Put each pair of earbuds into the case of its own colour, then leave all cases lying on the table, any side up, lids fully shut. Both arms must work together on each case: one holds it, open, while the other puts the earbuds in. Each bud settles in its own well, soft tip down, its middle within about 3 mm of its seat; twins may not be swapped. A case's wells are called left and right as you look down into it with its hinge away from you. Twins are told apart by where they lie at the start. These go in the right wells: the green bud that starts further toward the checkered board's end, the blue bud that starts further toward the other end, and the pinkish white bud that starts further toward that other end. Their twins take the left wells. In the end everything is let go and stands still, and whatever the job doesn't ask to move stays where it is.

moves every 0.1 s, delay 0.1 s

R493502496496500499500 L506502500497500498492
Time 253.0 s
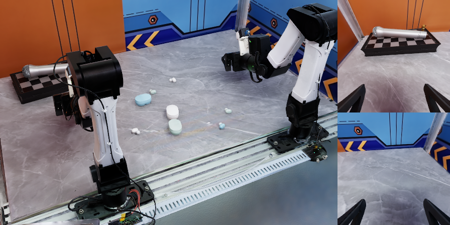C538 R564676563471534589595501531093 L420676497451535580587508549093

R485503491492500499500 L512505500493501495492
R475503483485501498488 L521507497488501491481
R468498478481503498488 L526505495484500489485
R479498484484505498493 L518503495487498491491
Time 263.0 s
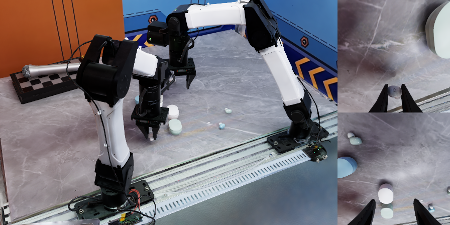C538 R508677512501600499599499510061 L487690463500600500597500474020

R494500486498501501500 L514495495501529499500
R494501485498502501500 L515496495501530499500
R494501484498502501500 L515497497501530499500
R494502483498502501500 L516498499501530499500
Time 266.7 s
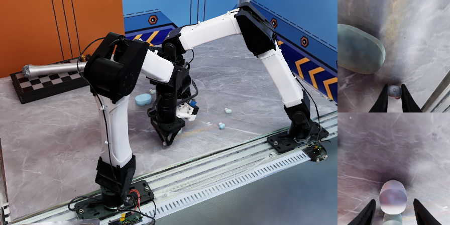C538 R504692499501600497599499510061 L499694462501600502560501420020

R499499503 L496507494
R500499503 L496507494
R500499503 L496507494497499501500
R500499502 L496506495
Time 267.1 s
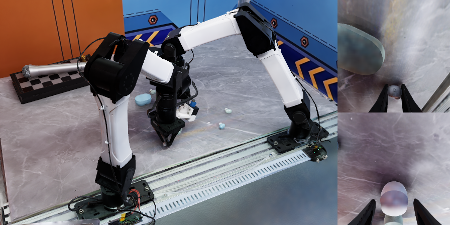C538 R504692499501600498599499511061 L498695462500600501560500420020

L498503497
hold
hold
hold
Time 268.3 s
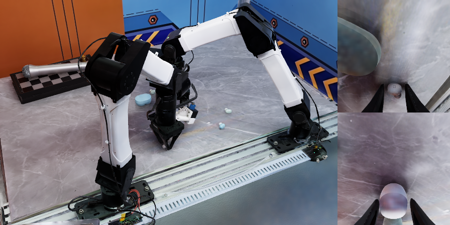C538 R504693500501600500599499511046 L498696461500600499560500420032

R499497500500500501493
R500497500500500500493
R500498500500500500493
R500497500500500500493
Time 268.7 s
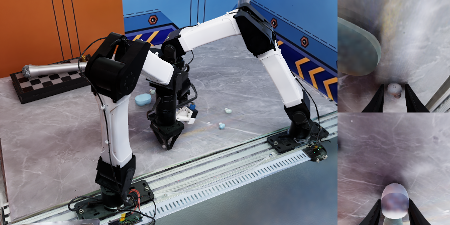C538 R504693500501600500599499511041 L498696461500600499560500420032

R500497500500500500495
R500498500500500500495
R500491500500500500506 L500493500
R500484500 L500486500
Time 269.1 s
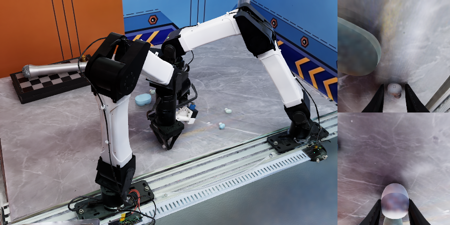C538 R504692500501600500599499511041 L498696461500600499560500420032

R502475503500498501500 L501477499500500499500
R502468506501495503500 L502469501501500497500
R507470508502488505500 L504470501503502494515
R510474510503481506500 L505476499504503492515
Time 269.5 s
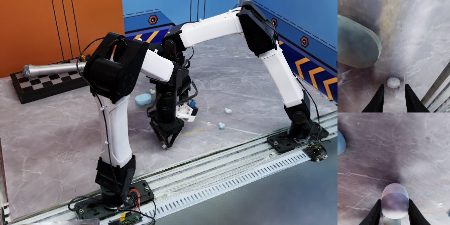C538 R505686499500600500599500515041 L498691461501600499560499420038

R514481512505476506500 L505484497503504490520
R516488513506473506500 L505488497503504490511
R514491512507472506500 L505491497502505489517
R511490512507471507500 L506491499503506489512
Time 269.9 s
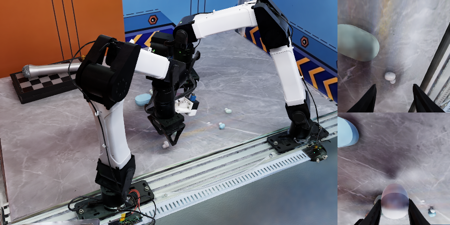C538 R511680501495600503593503536041 L500688459509600501557495418062

R509489512508471508500 L507491502504506488515
R508489512509471509500 L507491503504506487508
R509489510509471509500 L507491504504506487500
R508489508509470509500 L507490505504506487500
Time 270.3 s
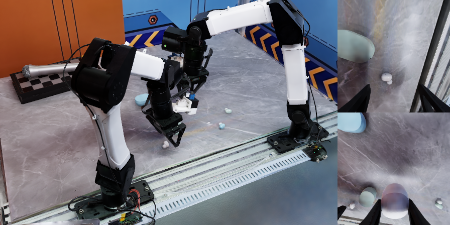C538 R517677503488599506580506560041 L501687459519598501553490416076

R507489507510470509500 L507490505504506487500
R506489506510471509500 L507489506504506486500
R506489504510471509500 L507489506504506486500
R506489504509471509500 L507489507504507486500
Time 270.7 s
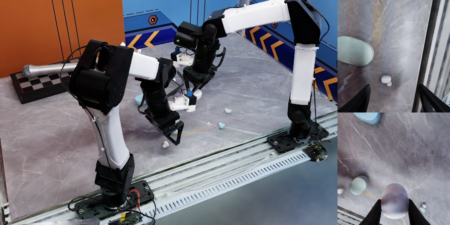C538 R522674503480597510561505579041 L501686460529596500549485414076

R506490502509471510500 L507488508504507486500
R505490500509471510500 L507488508504507485500
R504490498509470510500 L507488509504506485500
R503489497508470511500 L507488509504507485500
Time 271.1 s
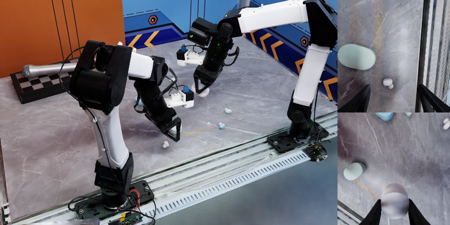C538 R528671503472595512538499592041 L502684462540592500544481412076

R503490497508470511500 L508489509504507486500
R503491496508470511500 L509489510504507486500
R502491494508470511500 L510488511504506486500
R502492493509470511500 L510486513504506485500
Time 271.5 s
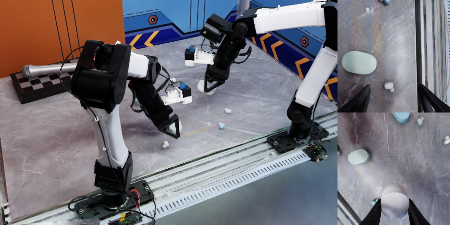C538 R533668501463592511513494599041 L503683463550587499538477410076

R502492492509470511500 L511484514504506485500
R501492492509470511500 L513483515505506485500
R500492491509470511500 L514482515505506486500
R499493491509469511500 L515482515505506486500
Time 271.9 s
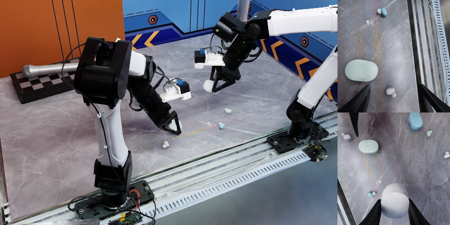C538 R537666499454589508489485598041 L505681466559581497531474409076

R499494489509469511500 L515481516505506486500
R499494489510469511500 L516481515504506486500
R498495487510469511500 L517481514504506487500
R497495487510469510500 L519480514504506487500
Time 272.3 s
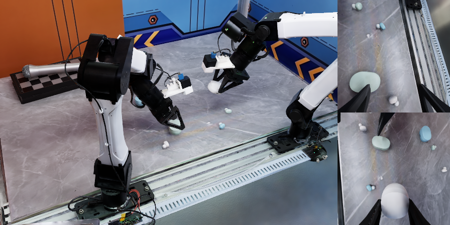C538 R540665496447585503462473588041 L510678470567574495524472407076

R496496487510470510500 L520479513503506487500
R496496486510470510500 L522479513503506487500
R496498485510470510500 L522478514503506487500
R495497485510470510500 L523478513502506487500
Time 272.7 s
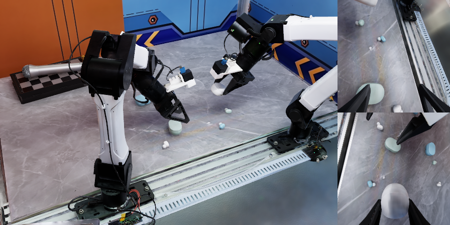C538 R541665493443582498444464575041 L514675473573568493518471406076

R495498483510469509500 L524477514502506487500
R494499482509469509500 L524477514502506488500
R495500481509469509500 L524477513502506488500
R496501480509470508500 L524477513501506488500
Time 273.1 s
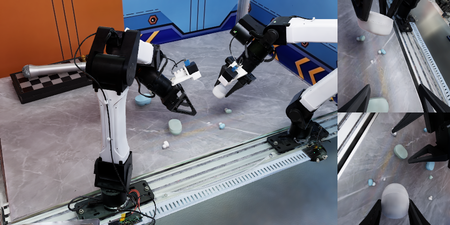C538 R541665489441580491429454553041 L520671478578562490511471405076

R496500484506477507500 L518481508501505490500
R496500485505479507500 L516482507500505491500
R496501485504480506500 L515483505500504492500
R496502484503481506500 L515483507501504492500
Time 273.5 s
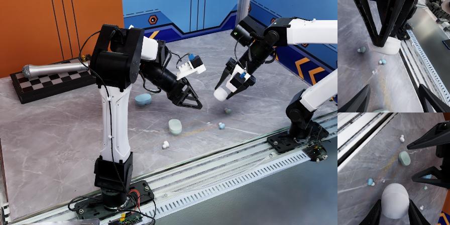C538 R541665487440579487422447535041 L524668481581557488506470405076

R496501486502484505500 L513486505501504493500
R496501488500488505500 L512488504501503494500
R496500490499490504500 L512491502500502494500
R496500490499491504500 L513492501500502495500
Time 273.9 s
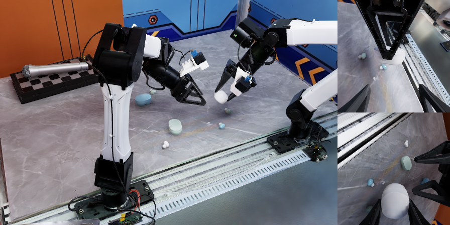C538 R541666485441579484420445524041 L527667481582555486503470405076

R496499490498491504500 L514493503501502495500
R496500490498492504500 L513494504501502495500
R496500491498493503500 L510493505501501495500
R496500492497494503500 L508491505501501495500
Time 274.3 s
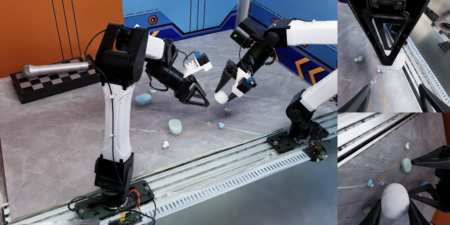C538 R541666484440578483420443520041 L530668481583554484502469405076

R496500492497495503500 L506490505502500495500
R496500492497496503500 L505490504502501496500
R497500494497497502500 L505491504502501496500
R497500496498498502500 L505491503501501496500
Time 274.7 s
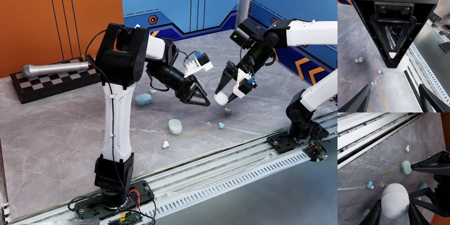C538 R541666483440577480420443518041 L530667481583553484502469405076

R497499499 L504492502501501496500
R498500500 L503495501
L502498501
hold
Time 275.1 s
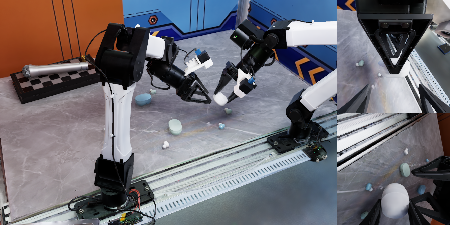C538 R540665482439576478421442518041 L531665482585550484500470405076

hold
hold
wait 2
L504502500501499501500
L508503499503498501500
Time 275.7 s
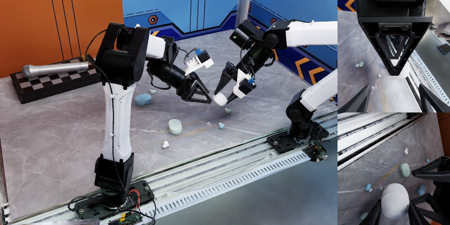C538 R540665482439576478421441518041 L532665482585550484500470404076

L512506498504498501500
L511508497504498502500
L508506499505497502500
L505503502505497502500
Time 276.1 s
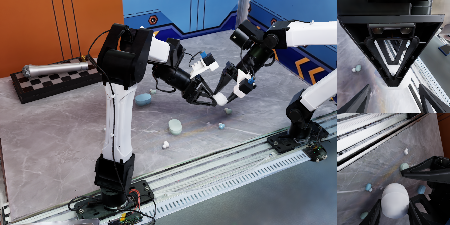C538 R540666482439576478421441518041 L537668481585549484499472404076

L503502502504497502500
L503501501504497502500
L504503500503497502500
L504505499503498502500
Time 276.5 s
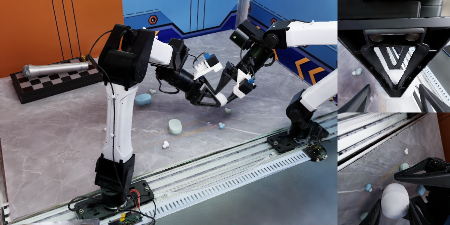C538 R540666482439576478421442518041 L539669481586549486500473404076

L502503500503498502500
L499502501503498503500
L497503500502497503500
L496503500502497503500
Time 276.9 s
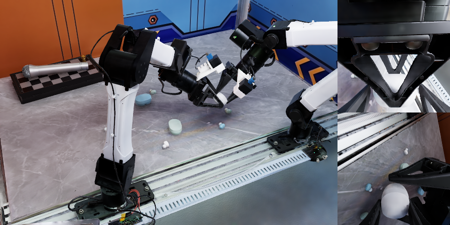C538 R540666482439576478421442518041 L540669481586549486500473404076

L496503499502498503500
L496502499502498503500
L496500499502499502500
L498498500
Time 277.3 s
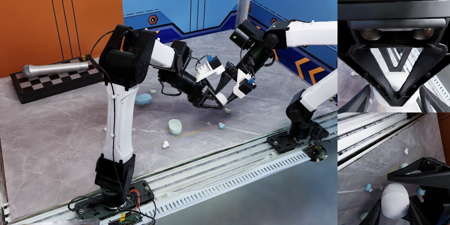C538 R540666482439576478421442518041 L540670481585551487502474404076

L499497500
hold
hold
hold
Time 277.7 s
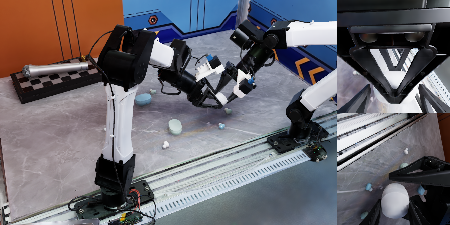C538 R540666482439576478421442518041 L539669481585552488502475403076

hold
L500500499500500500491
L500500499500500500491
L500500500500500500482
L500500500500500500482
L500499501500500500482
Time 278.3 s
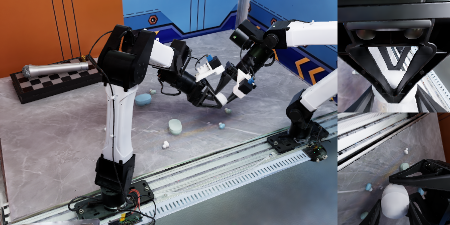C538 R540666482439576478421442518041 L539670481585552488502475403058

L500499500500500500482
L500499500500500500491
L500499500500500500491
R500499501500501503500 L499500501500499497491
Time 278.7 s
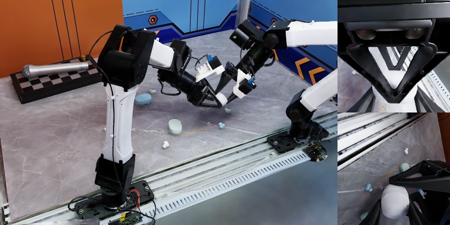C538 R540666482439576478421442518041 L539670481585552488502475403058

R501499502500502507500 L498500502500498495490
R501498502500504513500 L499500501500497491490
R502495501500505518500 L500498501500497487490
R501493502500506520500 L500496501500497484490
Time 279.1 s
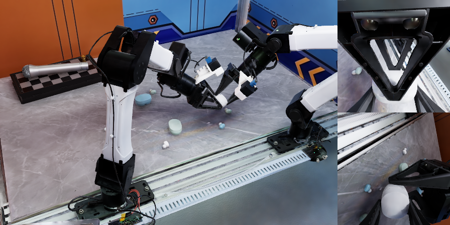C538 R541666482431570480427434519041 L540671480587548491503475403058

R500492503500506521500 L499496502500497483490
R499492503499506521500 L498496502499497483490
R499492503499506521500 L498495502499497483490
R499492503500506522500 L499495502500497483490
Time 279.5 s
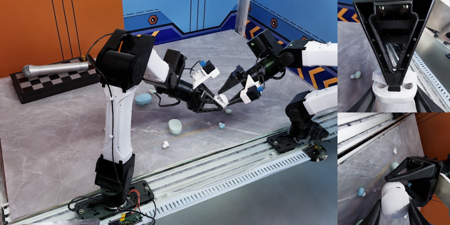C538 R542666482417554485444420523041 L540672480593535494504475403058

R500491503500506522500 L499494503500497482490
R498491503500505516500 L499495503500499486490
R498492504500503509500 L499495504500500490490
R497493504500502504500 L499495504500501494490
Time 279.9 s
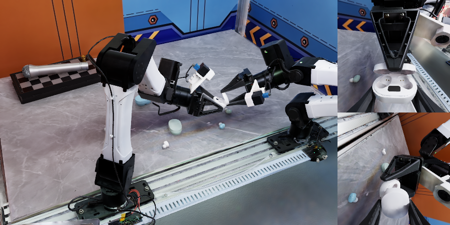C538 R543665482408539489460412525041 L540671480597524498504474403058

R498494504501501503500 L499496504500501495490
R498496503 L500498503501501496490
R499496502 L500498503501501497490
R499497501 L501499502
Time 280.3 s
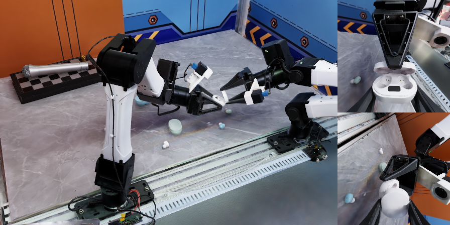C538 R542664483408537490462411526041 L540670481598521498503474404058

R499498501
R499498500
R499498500
hold
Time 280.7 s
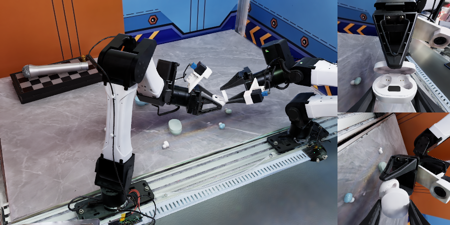C538 R542664483408537491462411526041 L540670481598520498503474404058

hold
hold
R500499499501499501516
R500499500501499501516
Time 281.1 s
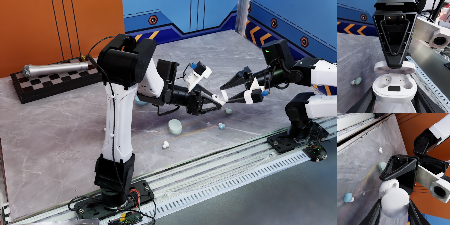C538 R542664483407537491462411525050 L540670481598520497503474403058

R500499499500499501511
hold
hold
hold
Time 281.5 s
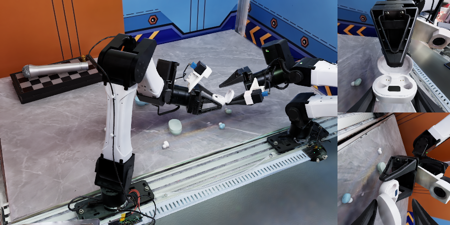C538 R542663483407536490463410525056 L540670481598520497502475403058

R507498501 L499502500
R514495502 L499502500
R522492501499501498500 L494502501
R527489497497499497500 L488501502500499499490
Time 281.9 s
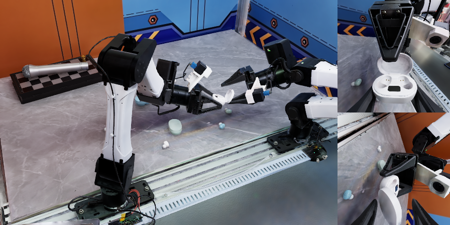C538 R545663485407536494464410526056 L540670481598520497502475403058

R520492492494499494495 L475498504501497498490
R513499487490498491495 L462495506502496496490
R506506483488498489495 L457495504502496495490
R500510487486501487493 L457488502504496494490
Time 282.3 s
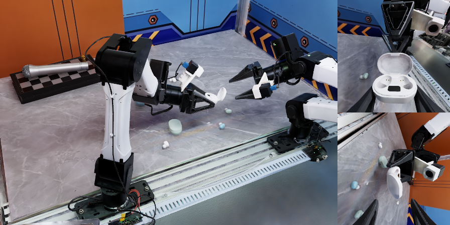C538 R550661485409540493460414530051 L530671485598518503507475404058

R496512491485504484495 L459482501506497494490
R495511496487506484495 L467480499506498494490
R487513499486510482493 L472477504506497495490
R478515500486512481495 L476476507505497495490
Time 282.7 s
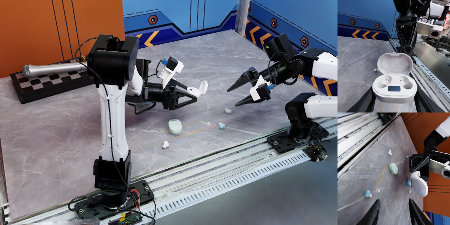C538 R548666480415551485448425541042 L519666488599513509512479403058

R468516497486513481493 L480474512506497496490
R462514500488515482493 L484471517507496497490
R463506504492516487493 L490471516507497497490
R460502504494517490500 L491472516506497498490
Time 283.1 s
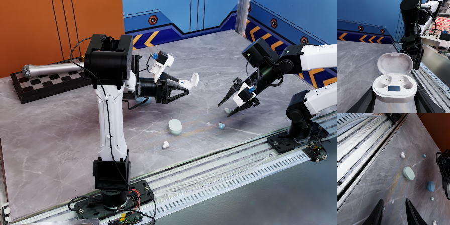C538 R539674474429567477433447553033 L514662493599510514516483403058

R457501501494517491500 L491474515506496498490
R456501497494515491500 L490475516505496498490
R454502496493515491500 L490477516505496498490
R454503495493515491500 L489478517505495499490
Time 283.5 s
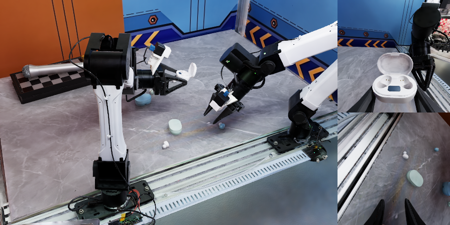C538 R528679471438575478432462563032 L512656498598508517518487403058

R455504493493514491500 L489479517505495499490
R456505491493514491500 L489481518505495499490
R460505491493513491500 L490483517504495499490
R464505491494512492500 L490485517503495499490
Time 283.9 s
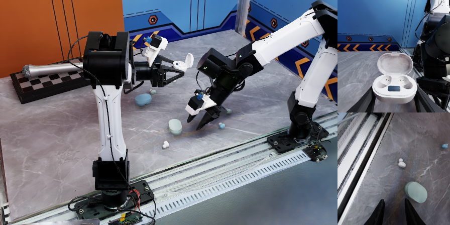C538 R514683467445581477435477573032 L510650503598506520521493402058

R470505492495510493500 L491489515502495499490
R480503495497508495500 L493494512500495500490
R485504496498507496500 L494496510500495500490
R488505496499505497500 L494497510500496500490
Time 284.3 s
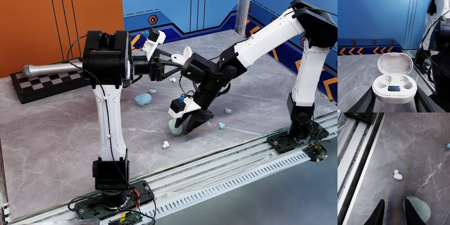C538 R509685465448582476439483577032 L509648505597505522522495403058

R487506496499504497500 L494497509499496500490
R487505496500504498500 L494497509499496500490
R486503497500504498500 L494498508499496500490
R486502496500503499500 L494499508498496500490
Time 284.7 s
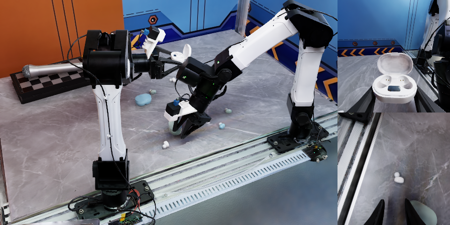C538 R507687464450583476440487579032 L509646506597505522522496403058

R486502497500503499500 L494499508498496500490
R488503497 L494500508498496500490
R490501498 L494501507498496500490
R491499499 L495502507498496500490
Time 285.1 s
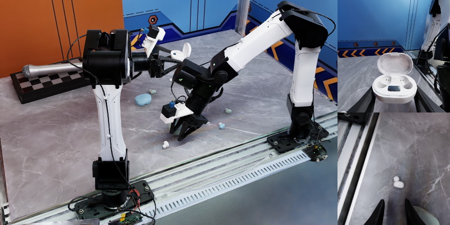C538 R505689463451584475441489580032 L508646507597504523523497403058

R492498499 L495502506497496499490
R492498499 L495502506498496499490
R493498499 L495501505499497500490
R493498500 L497500503
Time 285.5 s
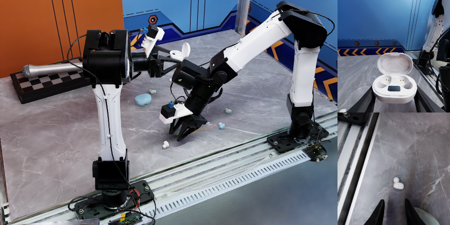C538 R504688463451584475441489580032 L507646508597504525525495403058

R495499500
R498500501
hold
hold
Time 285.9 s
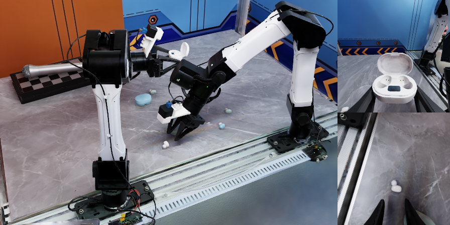C538 R503688463450584477442487580032 L507646509596505526526494404058

hold
hold
hold
hold
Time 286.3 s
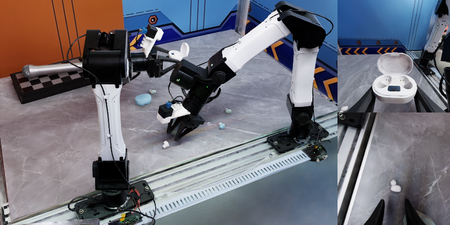C538 R503688463450584477442487581032 L507647509596505526526494404058

L500498499
R498504501 L501498499
R496507502
R493511501
